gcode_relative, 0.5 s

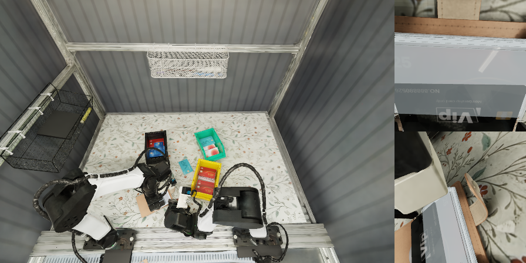R 147 68 24, 72 50 -48, 9 -75 -65, 0. L 163 146 24, -2 5 -100, -88 -48 -1, 95. Camera -131 -49 871, 64 -2 -77, -2 -100 0

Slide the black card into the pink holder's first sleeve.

T1 G91 G1 X-0.7 Y-1.0 Z-1.9 A-1.2 B0.3 C0.3 S0.0
T2 G91 G1 X-6.1 Y16.2 Z-0.5 A-6.3 B-3.3 C-2.0 S96.2
